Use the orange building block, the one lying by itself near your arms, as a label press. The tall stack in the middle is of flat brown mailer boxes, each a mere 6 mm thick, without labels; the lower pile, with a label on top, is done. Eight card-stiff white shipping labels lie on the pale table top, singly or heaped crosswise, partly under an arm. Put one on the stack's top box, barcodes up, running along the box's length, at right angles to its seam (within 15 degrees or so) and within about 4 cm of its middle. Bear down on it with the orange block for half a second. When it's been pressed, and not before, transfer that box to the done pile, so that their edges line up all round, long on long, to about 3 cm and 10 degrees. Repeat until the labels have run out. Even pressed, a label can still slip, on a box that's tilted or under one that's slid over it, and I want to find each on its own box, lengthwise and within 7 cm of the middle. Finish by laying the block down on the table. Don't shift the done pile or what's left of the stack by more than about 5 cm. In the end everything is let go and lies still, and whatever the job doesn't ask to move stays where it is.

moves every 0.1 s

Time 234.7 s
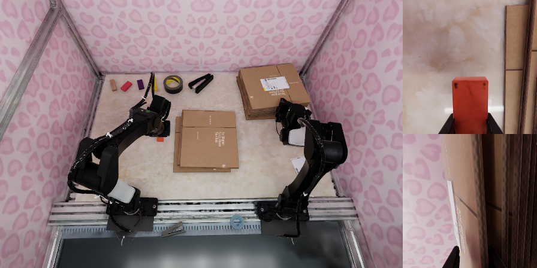C561 R600712413503528596498596472028 L456719369500593537600498504029

R496517487466500502500
R495514484468500501500
R495510481471500501500
R494507473474499499500
R494504468478497498500
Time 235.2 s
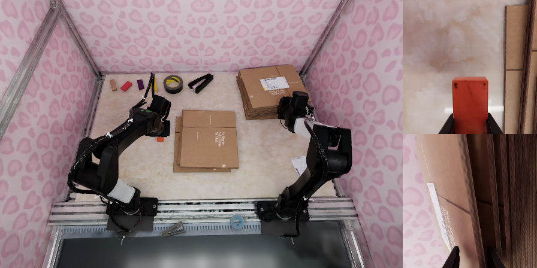C561 R600712410502554584496584446028 L456719369500593537600498504029

R495504456478492491500
R496503448477486485500
R502502433476475475513
R508503420474465467513
R513507410473457463520
